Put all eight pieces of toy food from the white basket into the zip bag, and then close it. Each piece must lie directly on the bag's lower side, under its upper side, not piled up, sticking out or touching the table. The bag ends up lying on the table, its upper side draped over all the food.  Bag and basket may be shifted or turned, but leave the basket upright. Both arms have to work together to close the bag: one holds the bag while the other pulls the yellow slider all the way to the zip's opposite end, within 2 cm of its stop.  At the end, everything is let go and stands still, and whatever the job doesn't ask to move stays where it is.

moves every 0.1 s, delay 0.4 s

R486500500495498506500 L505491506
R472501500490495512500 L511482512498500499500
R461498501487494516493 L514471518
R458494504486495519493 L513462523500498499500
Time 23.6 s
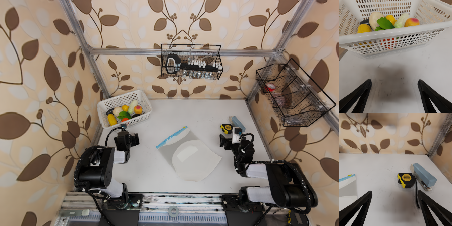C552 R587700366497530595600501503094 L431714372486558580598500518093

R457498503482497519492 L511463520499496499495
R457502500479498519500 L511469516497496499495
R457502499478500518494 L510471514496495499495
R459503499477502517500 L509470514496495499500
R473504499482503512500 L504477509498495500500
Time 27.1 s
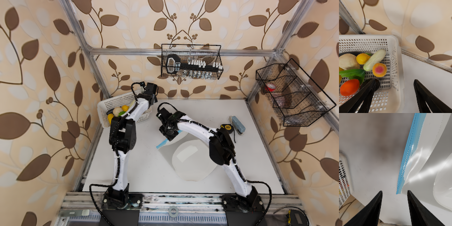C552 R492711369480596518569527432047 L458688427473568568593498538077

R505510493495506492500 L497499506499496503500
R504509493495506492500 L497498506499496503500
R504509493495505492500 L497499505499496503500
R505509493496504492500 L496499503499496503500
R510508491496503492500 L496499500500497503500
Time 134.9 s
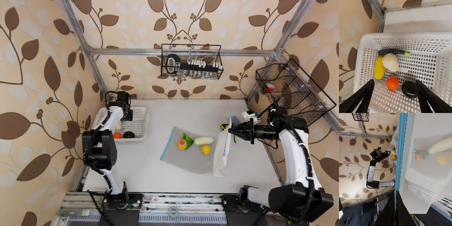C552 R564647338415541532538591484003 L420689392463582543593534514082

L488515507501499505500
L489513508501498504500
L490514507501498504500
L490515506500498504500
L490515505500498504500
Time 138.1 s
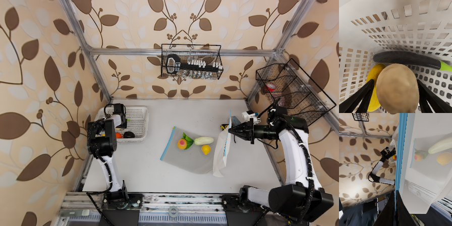C552 R564647338415541532538591484003 L403717398453579540589542519082

L504500504501502498494
L504500504501502498494
L503500503501502498494
L503500503501502499494
L502499502501501499494
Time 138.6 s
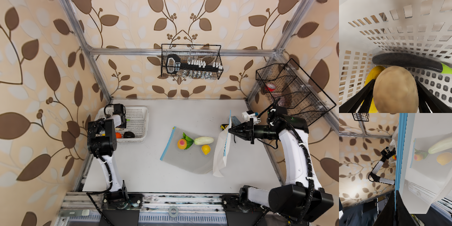C552 R564647338415541532538591484003 L403718398454579541589542518074

L501499502500501500494
L501500501500500500495
L501499501500500500495
L508484498500500500507
L516469495
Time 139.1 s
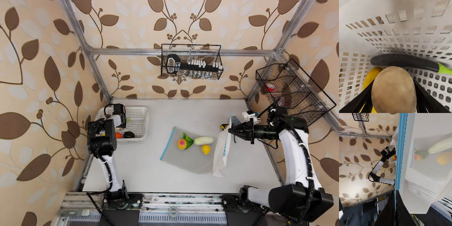C552 R564647338415541532538591484003 L404718399456579542590541517068

L527449490500504500500
L536430486501508500500
L542419485502512500500
L545420483502514500500
L551433478500517500500
L556446472498520500500
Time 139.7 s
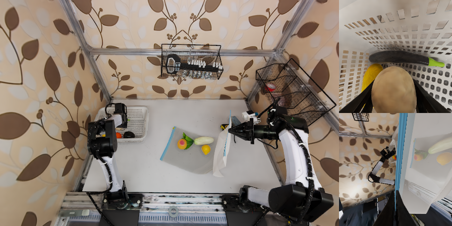C552 R564647338415541532538591484003 L410711396458581542591541512067

L553462472497520500500
L547471474497518500500
L542479475497516501500
L530487478497512501500
L530490478498512501500
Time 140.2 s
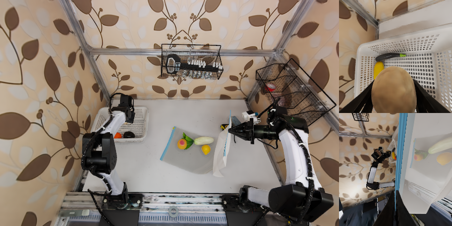C552 R564647338415541532538591484003 L431687391470579554592540493067

L534493477498513501500
L540493475499516500500
L532492480500513500500
L530494480500512500500
L532496481501513500500
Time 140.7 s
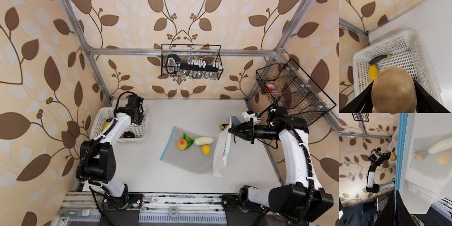C552 R564647338415541532538591484003 L445683386480580557588540475067

L538500479501515500500
L532497483502513500500
L532495487503512499500
L533496488504513499500
L538498485504515498500
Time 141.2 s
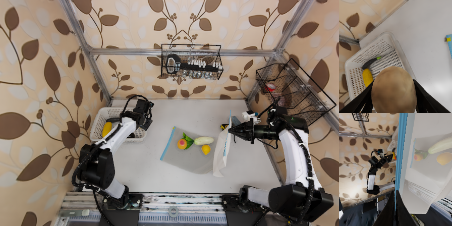C552 R564647338415541532538591484003 L460685378491582557582539457067

L532497487504513498500
L533496488504512498500
L535496488504513498500
L540498486504514498500
L533498488503512498500
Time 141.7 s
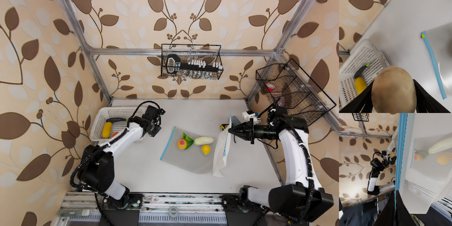C552 R564647338415541532538591484003 L474689372502582557572538442067

L532501489503512498500
L534503488503512498500
L540508486502514499500
L534507488501512499500
L533508489501512499500
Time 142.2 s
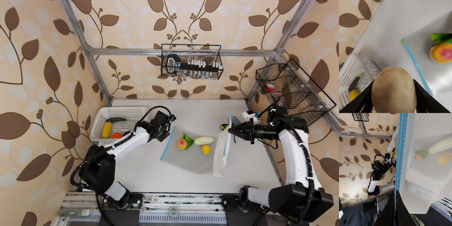C552 R564647338415541532538591484003 L487690368512581557562539432067

L535507488502512499500
L540508486502514499500
L534507488501511499500
L534507489501511499500
L536505489502511499500
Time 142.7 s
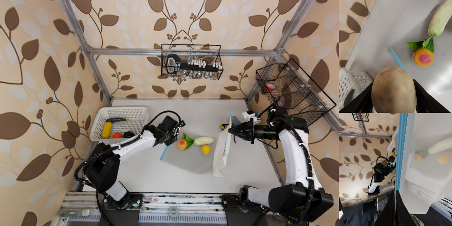C552 R564647338415541532538591484003 L500694363522580555551539423067

L543504488503513498500
L538498491503511497500
L539494494504510496500
L542493494504510495500
L548496492504512496500
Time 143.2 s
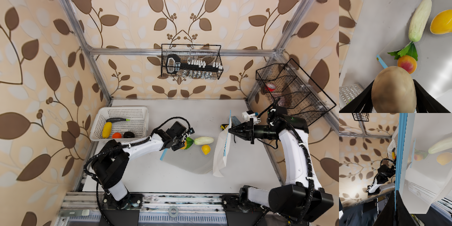C552 R564647338415541532538591484003 L513701356528582549537538415067

L540496492503510496500
L535505493503509497500
L529509495503507496500
L526510498503506496500
L519511499503504496500
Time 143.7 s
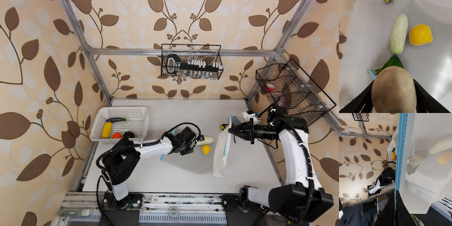C552 R564647338415541532538591484003 L528705351536582545524539411067

L514509500503503496500
L509510500502501496500
L505512499
L504512498
L504508498
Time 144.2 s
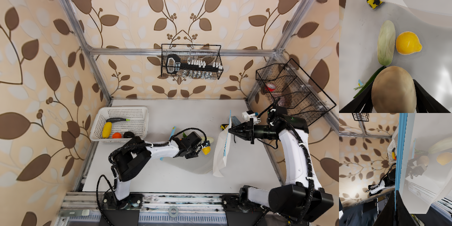C552 R564647338415541532538591484003 L534711350540580544519540410067

L504505501
L503504503
L503504504
L502503503
L502502505
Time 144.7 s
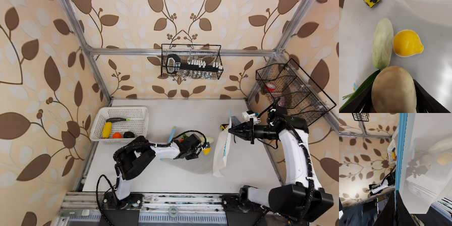C552 R564647338415541532538591484003 L535716350541580544520540410067

L501500505
L502499504
L502497503
L502497503
L502497502
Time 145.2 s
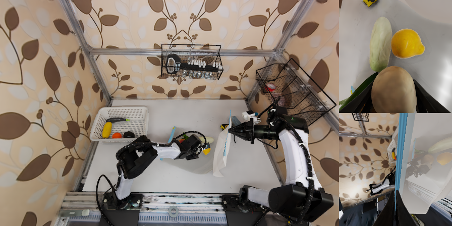C552 R564647338415541532538591484003 L535718350541580544519540410067

L502497503
L502497502
L502497502
L501498501
L501498501
L501498501
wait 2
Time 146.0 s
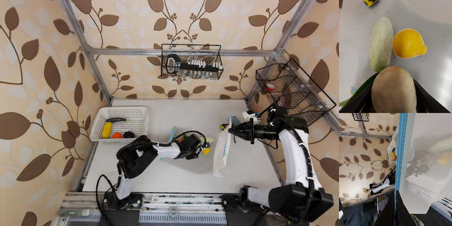C552 R564647338415541532538591484003 L536718351542579544519540410067

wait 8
L500499500500500500526
L500499500500500500526
L500500500500500500515
hold
hold
hold
L498489494
L496479489
